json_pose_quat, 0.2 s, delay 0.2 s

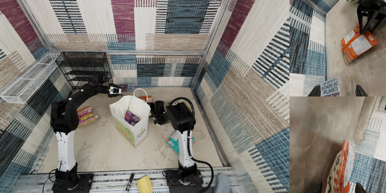R 494 -116 33, 76 52 -39, 27 30 91, 41. L 523 75 184, 27 -86 -44, -71 12 -69, 45. Camera -109 -69 807, 68 -3 -73, -4 -100 1
{"right": {"position": [0.494, -0.116, 0.033], "rotation": [0.281, 0.352, 0.757, 0.474], "gripper": 0.041}, "left": {"position": [0.523, 0.075, 0.184], "rotation": [0.103, 0.408, -0.743, 0.521], "gripper": 0.045}}

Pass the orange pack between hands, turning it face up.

{"right": {"position": [0.503, -0.111, 0.031], "rotation": [0.279, 0.360, 0.757, 0.468], "gripper": 0.040}}
